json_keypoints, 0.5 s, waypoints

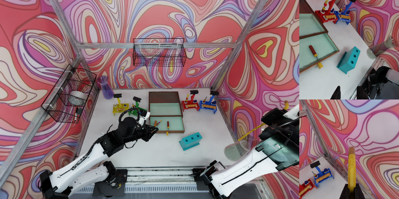R 137 -449 482, 71 -64 -30, -69 -72 -10, 8. L 180 33 271, 41 -82 -40, -58 -58 57, 19. Camera -122 58 885, 64 0 -77, -1 -100 -1
{"right": {"points": [51.3, -373.0, 518.4, 146.2, -439.3, 483.6, 127.0, -459.3, 480.7]}, "left": {"points": [129.9, 131.3, 320.0, 168.4, 22.3, 282.5, 190.8, 44.7, 260.4]}}

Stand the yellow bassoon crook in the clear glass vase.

{"right": {"points": [42.5, -386.0, 503.3, 132.6, -463.0, 482.0, 118.3, -477.0, 481.6]}, "left": {"points": [130.2, 131.3, 320.7, 168.4, 22.2, 282.9, 191.2, 45.2, 260.2]}}
